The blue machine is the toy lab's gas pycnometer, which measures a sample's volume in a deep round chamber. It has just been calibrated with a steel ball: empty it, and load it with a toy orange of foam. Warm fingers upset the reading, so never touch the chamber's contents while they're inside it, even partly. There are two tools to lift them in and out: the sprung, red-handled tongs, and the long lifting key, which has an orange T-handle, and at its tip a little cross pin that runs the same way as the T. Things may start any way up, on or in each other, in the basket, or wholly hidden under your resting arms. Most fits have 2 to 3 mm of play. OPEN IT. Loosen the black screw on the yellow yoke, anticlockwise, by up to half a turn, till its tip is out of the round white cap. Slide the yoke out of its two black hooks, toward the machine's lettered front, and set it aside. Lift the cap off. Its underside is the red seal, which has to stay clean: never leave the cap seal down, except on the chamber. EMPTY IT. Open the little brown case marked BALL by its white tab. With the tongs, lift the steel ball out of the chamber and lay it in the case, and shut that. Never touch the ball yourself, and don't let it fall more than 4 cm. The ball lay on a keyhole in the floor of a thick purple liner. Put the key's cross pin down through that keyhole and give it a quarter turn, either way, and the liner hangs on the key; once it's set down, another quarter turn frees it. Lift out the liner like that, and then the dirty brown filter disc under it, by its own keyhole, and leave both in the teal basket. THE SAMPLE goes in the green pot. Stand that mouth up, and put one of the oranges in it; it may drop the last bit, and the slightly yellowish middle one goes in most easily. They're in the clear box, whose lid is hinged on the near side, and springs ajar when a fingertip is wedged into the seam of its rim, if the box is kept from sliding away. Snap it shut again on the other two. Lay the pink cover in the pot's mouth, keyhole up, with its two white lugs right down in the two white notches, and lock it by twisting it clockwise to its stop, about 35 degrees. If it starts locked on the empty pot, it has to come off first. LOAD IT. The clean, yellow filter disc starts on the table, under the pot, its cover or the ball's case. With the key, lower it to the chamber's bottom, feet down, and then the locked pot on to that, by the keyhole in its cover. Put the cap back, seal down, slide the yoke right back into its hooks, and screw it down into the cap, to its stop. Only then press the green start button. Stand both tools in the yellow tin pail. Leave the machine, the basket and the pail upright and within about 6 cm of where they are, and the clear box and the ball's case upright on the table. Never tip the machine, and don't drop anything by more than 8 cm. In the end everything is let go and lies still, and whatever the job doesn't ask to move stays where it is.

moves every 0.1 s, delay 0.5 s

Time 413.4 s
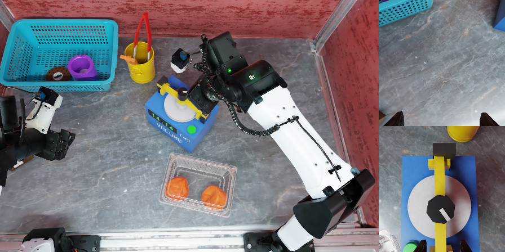C567 R510656340462585536560494580024 L429662315519582553594500466062

R501502499
R501502499
R501502500
R501502499
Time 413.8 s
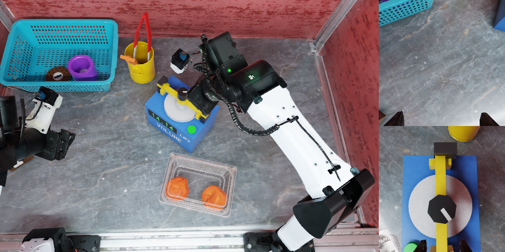C567 R510656340461585535560494580024 L429662315519582553594500466062

R501502499
hold
hold
hold
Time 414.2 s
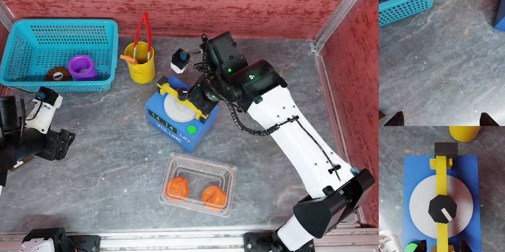C567 R510656340461585535560495580024 L429662315519582553594500466062

hold
R500497495497495500525
R500495490495489500525
R499487490494482502528
R496481492494477504515
R494479495496473507508
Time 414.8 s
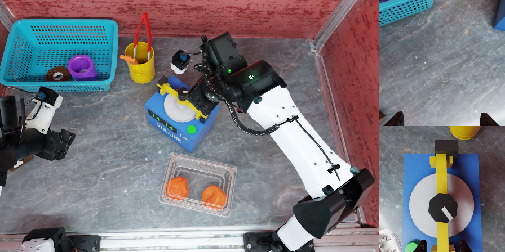C567 R510656340461586534560495580024 L429662315519582553594500466062

R494481495496471509500
R494486495497471511500
R493487496499471513500
R493490496501472515500
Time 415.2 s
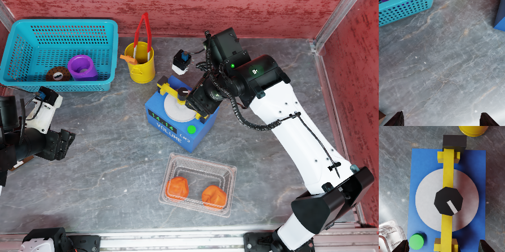C567 R511653339457586526552501585062 L429662315519582553594500466062

R492490497502473517500
R492491499504474519500
R492491501505475520500
R494496501505479520500
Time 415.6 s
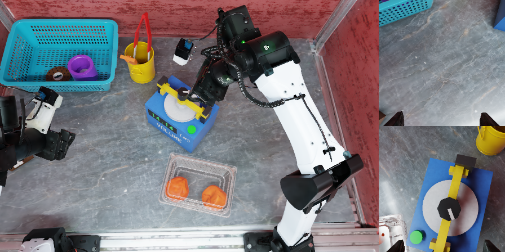C567 R510648341444582512531507595062 L429662315519582553594500466062

R496500502505482519500
R496505500505485517500
R495508501505488515500
R494509501504490513500
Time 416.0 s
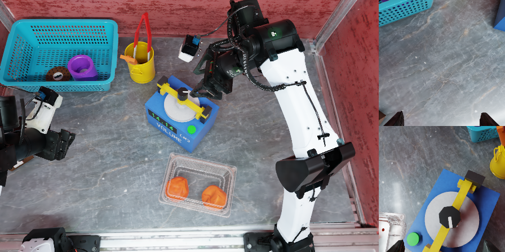C567 R510647344429571499506507600062 L429662315519582553594500466062

R495504501505491512500
R495497501505493510500
R496500500504494509500
R497503499502495508500
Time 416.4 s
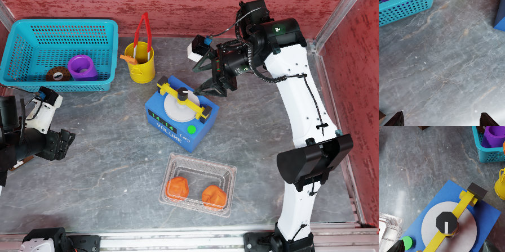C567 R511649344422562493495506600062 L429662315519582553594500466062

R498507499501495508500
R498502499502496507500
R497498499502497506500
R497496498502497504500
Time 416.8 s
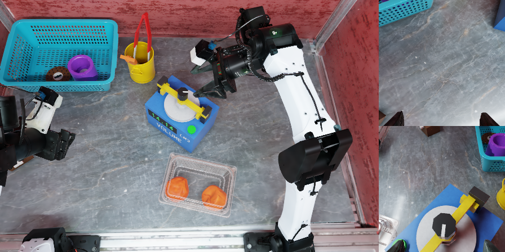C567 R510651345417555490489502599062 L429662315519582553594500466062

R497495497501498503500
R497495497501498503500
R497495497501498503500
R498496497501498503500
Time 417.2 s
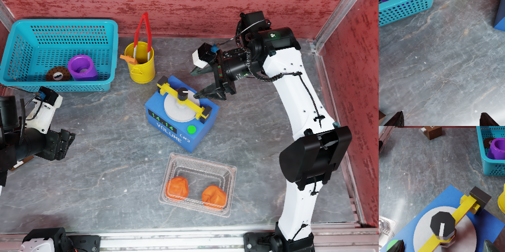C567 R510654346416552489488501599062 L429662315519582553594500466062

R498497497
R499498497
R499499498
hold
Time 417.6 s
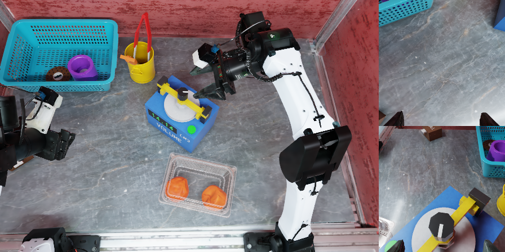C567 R510653346415551489487500599062 L429662315519582553594500466062

hold
hold
hold
hold
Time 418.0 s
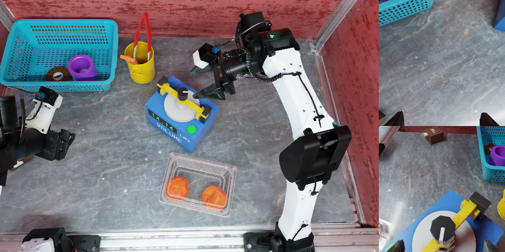C567 R510653345414550488486500599062 L429662315519582553594500466062

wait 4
R497501500
R494504501501500500500
R490511501
R486514500
R486513499
R487510501
R490508502
R491507503
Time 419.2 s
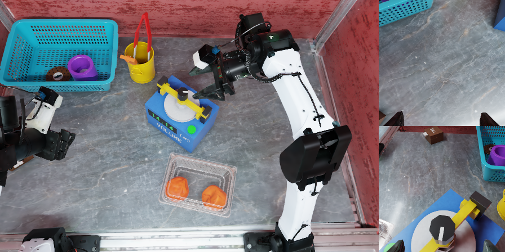C567 R509655346414549488486499599062 L429662315519582553594500466062

R491507502
R491506502
R492507501500500498500
R493507501
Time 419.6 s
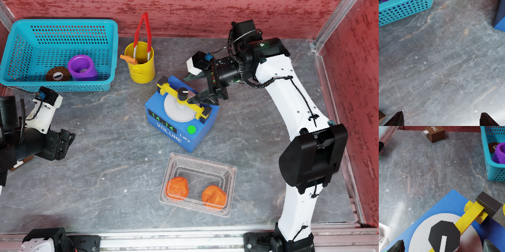C567 R506660345414549487485500599062 L429662315519582553594500466062

R494507501
R496507501
R497507501
R498505501
